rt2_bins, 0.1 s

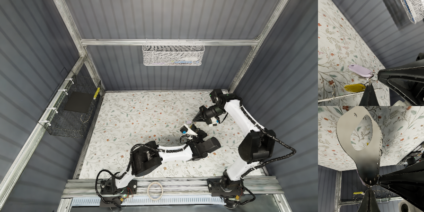R 320 -146 201, -2 69 -72, -99 7 10, 1. L 291 -138 179, 98 1 -20, 17 -60 78, 2. Camera -104 78 900, 61 -1 -79, -2 -100 0

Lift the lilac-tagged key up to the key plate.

0 128 128 128 128 128 128 255 128 128 130 142 123 122 255
